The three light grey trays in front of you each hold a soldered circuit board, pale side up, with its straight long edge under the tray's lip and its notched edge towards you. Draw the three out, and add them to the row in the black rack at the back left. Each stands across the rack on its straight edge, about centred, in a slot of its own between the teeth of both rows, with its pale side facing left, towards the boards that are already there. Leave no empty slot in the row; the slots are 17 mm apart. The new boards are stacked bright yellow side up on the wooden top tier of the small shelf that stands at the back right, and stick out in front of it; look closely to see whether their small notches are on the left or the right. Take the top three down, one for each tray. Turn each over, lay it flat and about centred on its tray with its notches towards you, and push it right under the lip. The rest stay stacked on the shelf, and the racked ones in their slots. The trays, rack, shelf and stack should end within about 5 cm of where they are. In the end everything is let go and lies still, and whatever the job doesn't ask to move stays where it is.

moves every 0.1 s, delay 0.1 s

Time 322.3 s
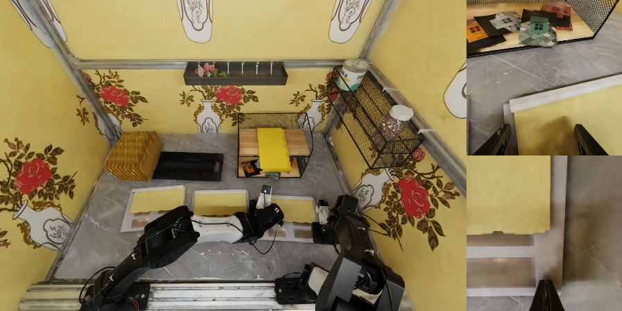C551 R579698311502599517600500493000 L536693345534553577593489466063

R502507506502498500500 L498514505
R501507506 L501510505
R501507507502498500500 L502509504
R501506507503498499500 L504509502
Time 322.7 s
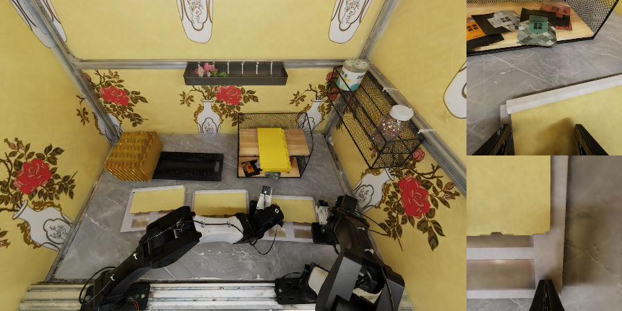C551 R579699311502599517600500493000 L537694346535552578593488466063

R501506507503498499500 L506509499
R501506507503499499500 L508509495
R501507507 L509509492
R501507507 L509509490
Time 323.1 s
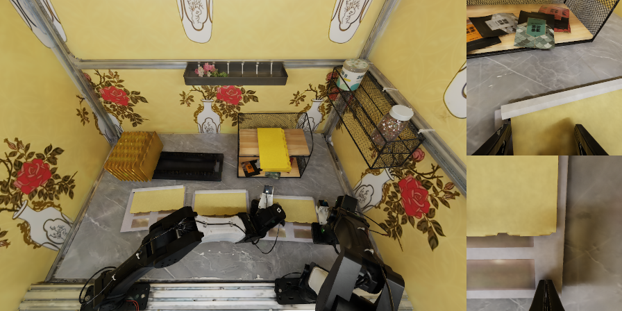C551 R579699311502599517600500493000 L539694347534551579594488467063

R501507507 L511508487
R500507507503498499500 L512508485497500500500
R500507507503498499500 L512508485497500500500
R500508507 L511508486
